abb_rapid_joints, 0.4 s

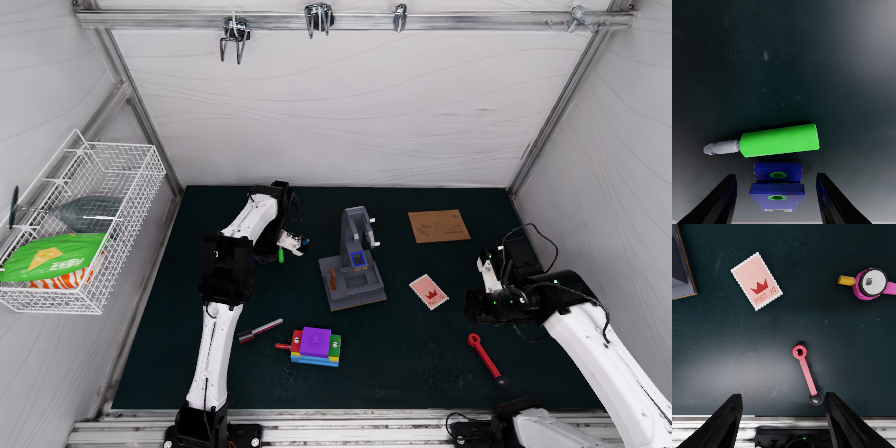R joints 13 61 60 -70 4 12, 215 -268 180, 34 0 -94, 1 -100 0, 64. L joints -12 144 127 -73 -15 85, 485 249 22, 5 25 -97, -99 11 -2, 65. Camera -121 56 877, 64 -1 -77, -1 -100 1
T_ROB_R: MoveAbsJ [12.7,60.7,60.1,-70.1,4.2,11.5], vmax, fine, tool0;
T_ROB_R: g_MoveTo 64.4;
T_ROB_L: MoveAbsJ [-12.2,143.6,126.8,-72.6,-14.7,84.6], vmax, fine, tool0;
T_ROB_L: g_MoveTo 65.4;

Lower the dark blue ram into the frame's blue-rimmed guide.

T_ROB_R: g_MoveTo 64.7;
T_ROB_L: MoveAbsJ [-12.2,144.2,127.8,-73.6,-14.6,84.6], vmax, fine, tool0;
T_ROB_L: g_MoveTo 24.3;
